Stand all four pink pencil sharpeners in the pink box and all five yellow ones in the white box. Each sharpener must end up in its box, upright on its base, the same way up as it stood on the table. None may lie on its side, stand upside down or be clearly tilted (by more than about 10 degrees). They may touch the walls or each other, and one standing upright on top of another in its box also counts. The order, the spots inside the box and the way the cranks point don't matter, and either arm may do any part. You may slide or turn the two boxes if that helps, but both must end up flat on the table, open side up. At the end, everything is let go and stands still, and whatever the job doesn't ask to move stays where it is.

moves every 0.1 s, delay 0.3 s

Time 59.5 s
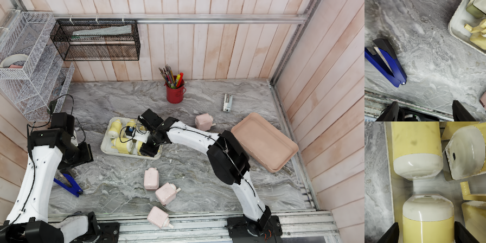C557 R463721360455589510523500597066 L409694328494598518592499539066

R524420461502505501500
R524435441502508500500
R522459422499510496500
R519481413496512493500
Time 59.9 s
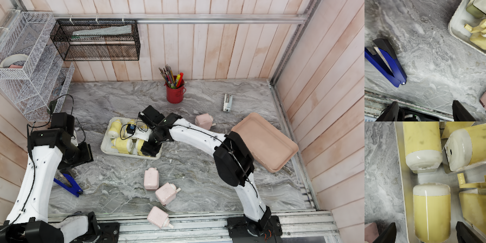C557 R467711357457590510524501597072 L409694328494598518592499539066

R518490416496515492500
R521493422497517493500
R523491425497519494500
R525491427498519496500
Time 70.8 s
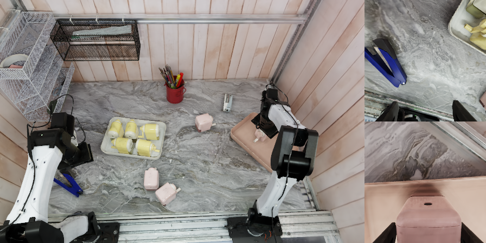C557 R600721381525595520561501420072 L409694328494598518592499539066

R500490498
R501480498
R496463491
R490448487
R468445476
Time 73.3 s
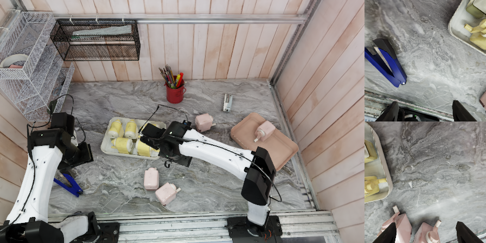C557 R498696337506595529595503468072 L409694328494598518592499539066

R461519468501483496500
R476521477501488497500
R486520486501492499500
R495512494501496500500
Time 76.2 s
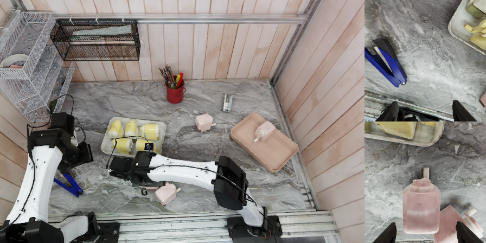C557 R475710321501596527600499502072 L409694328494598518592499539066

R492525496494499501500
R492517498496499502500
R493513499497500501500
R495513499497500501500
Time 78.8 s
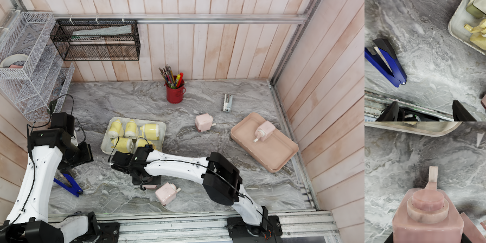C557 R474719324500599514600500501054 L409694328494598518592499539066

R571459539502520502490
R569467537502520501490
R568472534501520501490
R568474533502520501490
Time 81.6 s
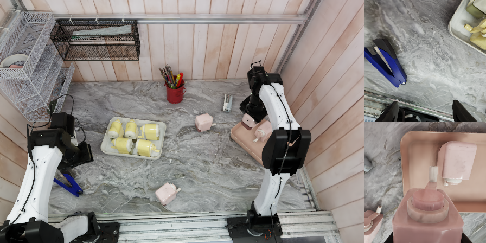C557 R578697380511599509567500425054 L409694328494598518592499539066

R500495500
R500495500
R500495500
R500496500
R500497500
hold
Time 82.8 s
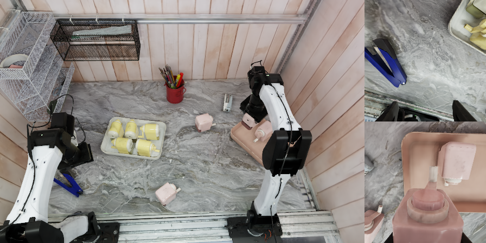C557 R578696380510599510567501425054 L409694328494598518592499539066

R491531499
R495530513503502500490
R501524529504503500490
R505525536
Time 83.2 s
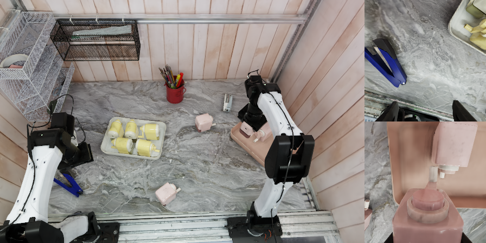C557 R575702372510599508568499427054 L409694328494598518592499539066

R509532527
R510535518
R511534503
R509537496
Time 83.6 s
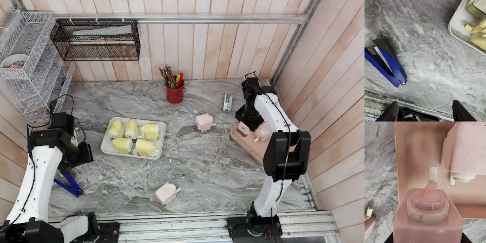C557 R574707379510599511568502427054 L409694328494598518592499539066

R505534495
R503527498
R502517502500500500520
R502512502500500500520
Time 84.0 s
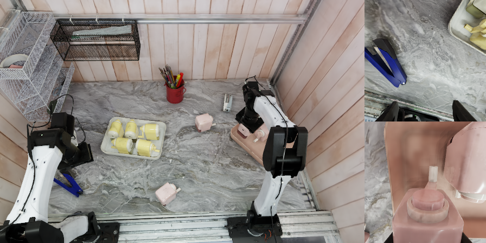C557 R577716379510599511567501425054 L409694328494598518592499539066

R502509502499500500517
R502510499
R503510498
R503510498
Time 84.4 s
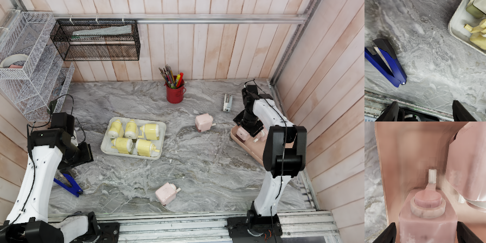C557 R577719380510599512567502426072 L409694328494598518592499539066

R500501497498497500500
R497492496498492499500
R484482485498483499500
R472472476499475498500
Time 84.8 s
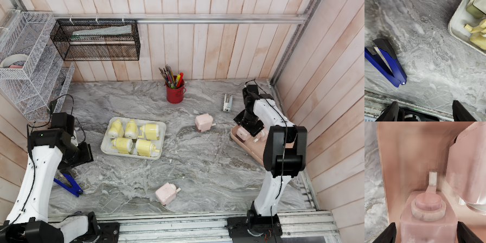C557 R578719380510599513567503426073 L409694328494598518592499539066

R459469467501466498508
R451473462501461498508
R451483461500457498505
R453490464499456498500
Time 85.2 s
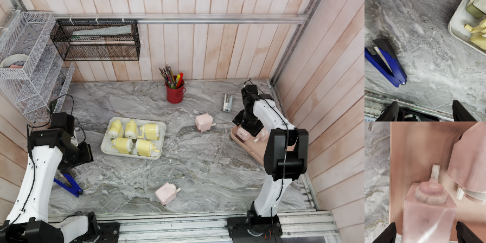C557 R576716378510599513575501434073 L409694328494598518592499539066

R455493466500454498500
R455492468501453499500
R456491470502452499500
R455491472503451500500
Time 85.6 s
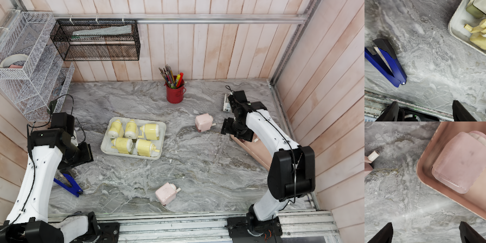C557 R561708367505598519595501470080 L409694328494598518592499539066

R455492473503451500500
R455493472502450500500
R455492473502450501500
R456492471502450502500
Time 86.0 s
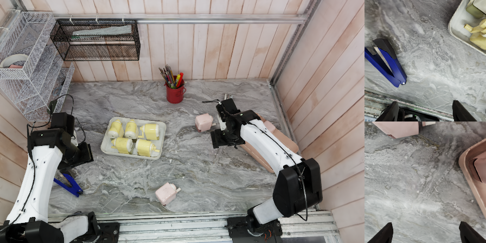C557 R547705357496598521598500517080 L409694328494598518592499539066

R456492470501450502500
R456491468501449502500
R455490468501449502500
R453488469501449503500
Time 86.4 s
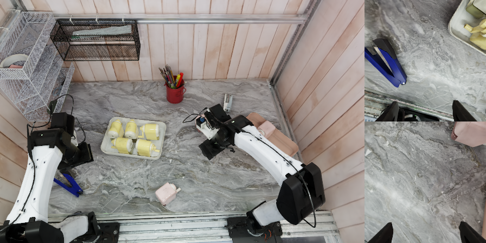C557 R532703349485597519574499567080 L409694328494598518592499539066

R452488469500450504500
R452492467499450503500
R452495463497451502500
R452495461497452502500
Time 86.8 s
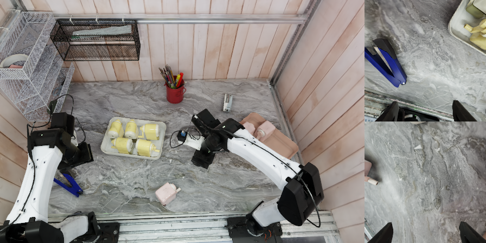C557 R518700341476596511532497595080 L409694328494598518592499539066

R453498456497454502500
R455502452496455502500
R465511451496461502500
R473519454495466501500
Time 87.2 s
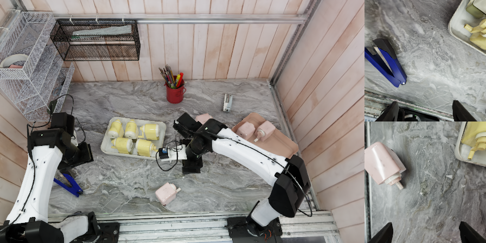C557 R504698332472596500489497599080 L409694328494598518592499539066

R484522465496475501500
R490525474496482501500
R496520484496489500500
R496512490496494500500
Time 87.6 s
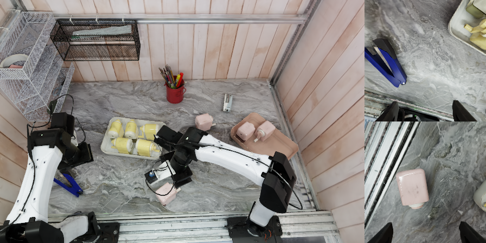C557 R491700318474596487447497585080 L409694328494598518592499539066

R496506492496496500500
R497505491496497500500
R497505491496498500500
R497505491496498500500
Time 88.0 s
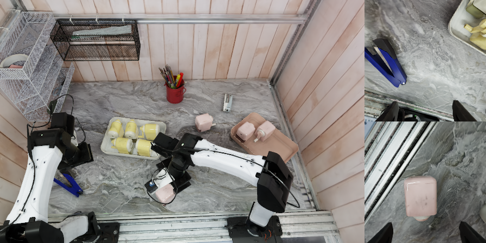C557 R490704314475596484438497579080 L409694328494598518592499539066

R499505492496499499500
R500504495497499499500
R501503497
R502501498
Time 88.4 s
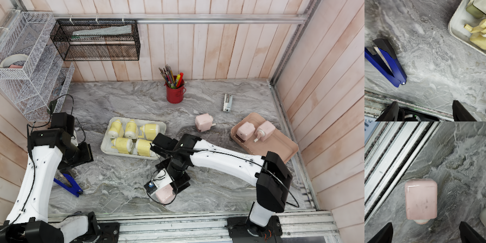C557 R489705313474595482437497578080 L409694328494598518592499539066

R502501499
hold
hold
R500508501
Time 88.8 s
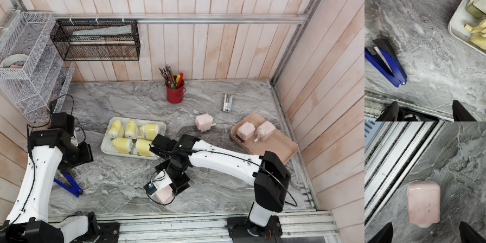C557 R489706312475595480437499577080 L409694328494598518592499539066

R498516502
R495528500
R491535500
R488534497501499502500
R486529495502500503500
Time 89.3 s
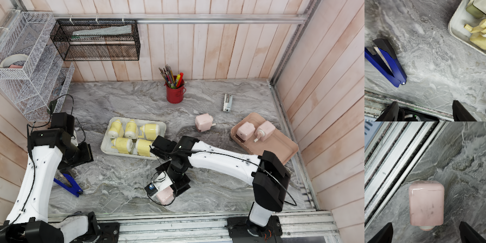C557 R490709312477595479437501577080 L409694328494598518592499539066

R486520498502500504500
R488514500502502504500
R490508504502503503460
R493505504501503502460
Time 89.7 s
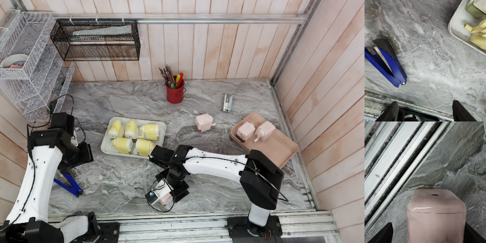C557 R489721309479595478434503575080 L409694328494598518592499539066

R495502503501502501460
R497502502501502501460
R497502502501502501460
R497502502501502501460
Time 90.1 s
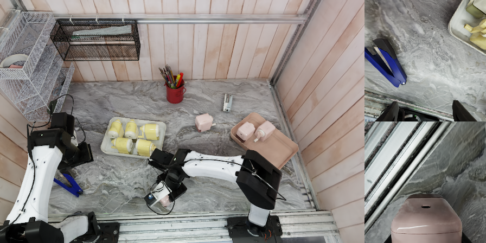C557 R487723309477595479434501575054 L409694328494598518592499539066

R499492504501504501490
R501482505501506501490
R517467511501512501490
R531453517501517501490
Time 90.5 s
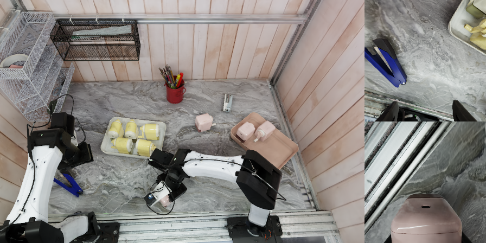C557 R487723309477595479434501576054 L409694328494598518592499539066

R548448526502523502490
R561454531502526501490
R568468530501529499490
R569477529500529497490
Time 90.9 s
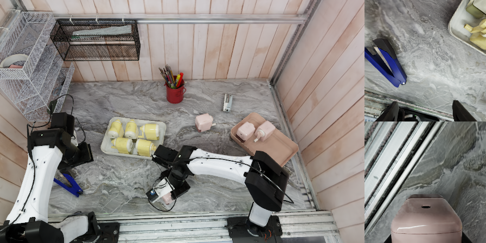C557 R490719310476595480439501579054 L409694328494598518592499539066

R566481528500530498490
R564482529501531499490
R564483528501532499490
R563483527501532499490
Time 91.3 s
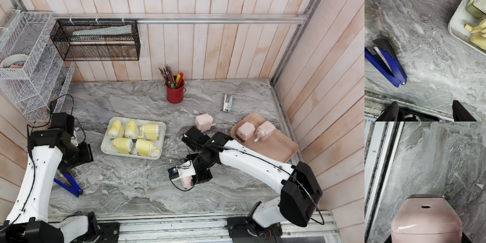C557 R512707323469594490469500595054 L409694328494598518592499539066

R562485527501532499490
R562486525501531499490
R562486525501531499490
R562485526502531499490
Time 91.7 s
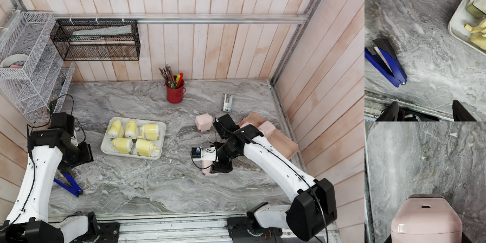C557 R533703333467595501504501600054 L409694328494598518592499539066

R562483528503530499490
R563481530504529499490
R565483531503528498490
R566485530503528498490
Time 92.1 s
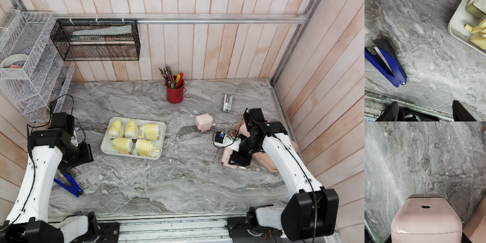C557 R554701342470595510539503592054 L409694328494598518592499539066

R568488528503525498490
R570490526503524498490
R563498518503520498490
R555504512504516497490
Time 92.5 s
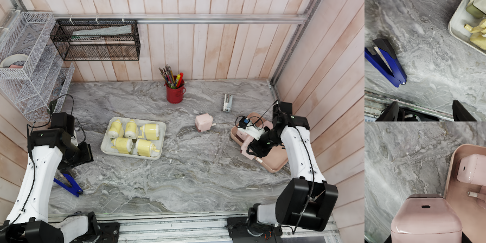C557 R572699350474595518563502577054 L409694328494598518592499539066

R537508505504509497490
R525510503505505497490
R513507503504501497490
R507502503503500498490
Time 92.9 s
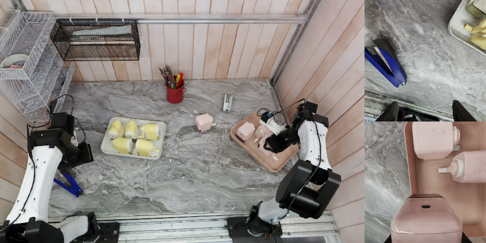C557 R594702355480595523582504558054 L409694328494598518592499539066

R506495505504500497490
R506494505504500498490
R505494504503500498490
R505495503503500498490
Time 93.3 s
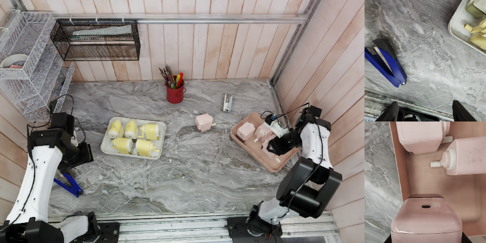C557 R597705355481595524583502556054 L409694328494598518592499539066

R504495502
R504495502
R502495502
R501495501
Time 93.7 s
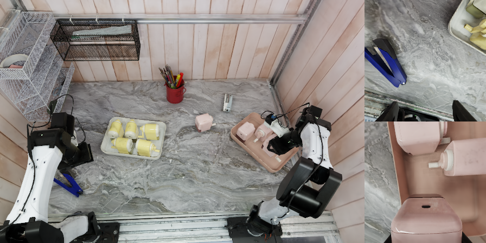C557 R598705355482595525583501556054 L409694328494598518592499539066

R500495501
R500495501
R500496501
R501497501
R501498501
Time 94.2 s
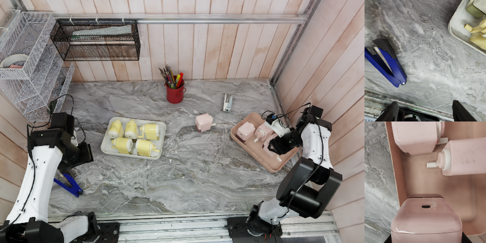C557 R598705355482595526583500556054 L409694328494598518592499539066

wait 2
R499510499
R497521496
R498535494
R499545493
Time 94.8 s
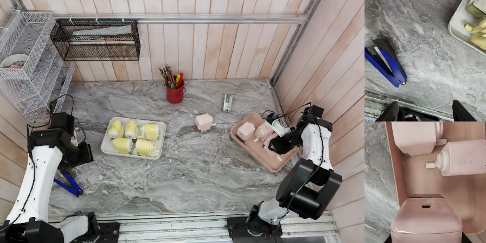C557 R599704356483595527583499556054 L409694328494598518592499539066

R505538504
R511529514
R505524511
R496521502
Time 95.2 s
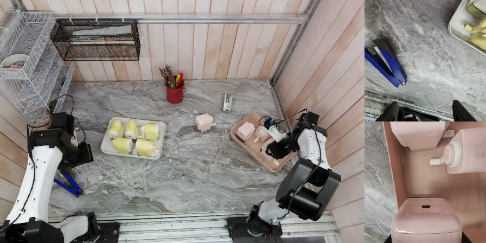C557 R598712354483595527583499556054 L409694328494598518592499539066

R491518495
R488520490
R490514492
R494509495
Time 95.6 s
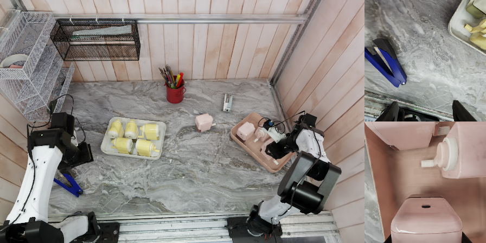C557 R600717357484595529583497556054 L409694328494598518592499539066

R496506497
R496507496
R495507495
R495507495497501502490
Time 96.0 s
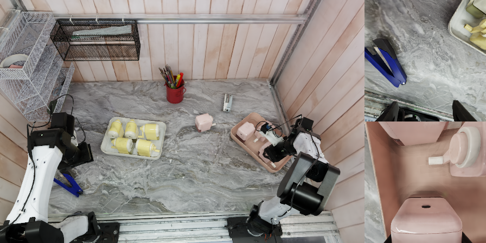C557 R598721355484595528583497556054 L409694328494598518592499539066

R495506495497501502490
R497504497
R498504497
R498503498
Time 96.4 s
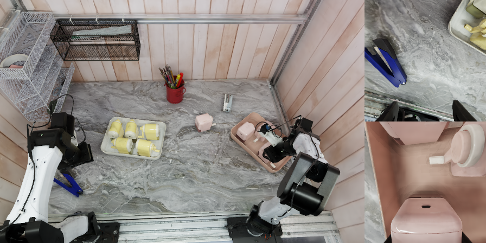C557 R598721355484595528583498556054 L409694328494598518592499539066

R499502499
R499502499
R500502499
R500502499
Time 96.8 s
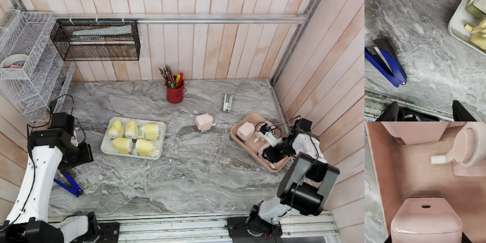C557 R597722355483595528583499555054 L409694328494598518592499539066

R500502499
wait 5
R500500500500499500520
R500500500500499500519
R500500500500499500517
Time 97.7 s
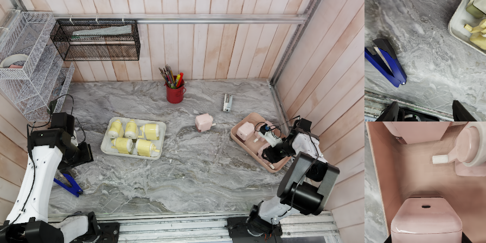C557 R597722354483595527583500555054 L409694328494598518592499539066

hold
hold
hold
R500489500
